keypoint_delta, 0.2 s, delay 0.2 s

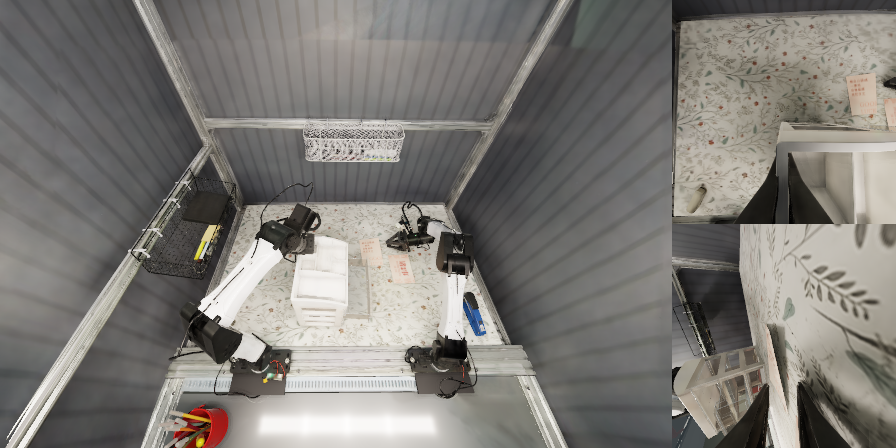R 251 872 580, -91 40 7, 40 91 -2, 25. L -122 646 424, 0 87 49, 100 2 -3, 9. Camera 894, 0 78 63, 100 0 0

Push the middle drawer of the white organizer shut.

R486451426496486499496496502 L500500500491500500509500500
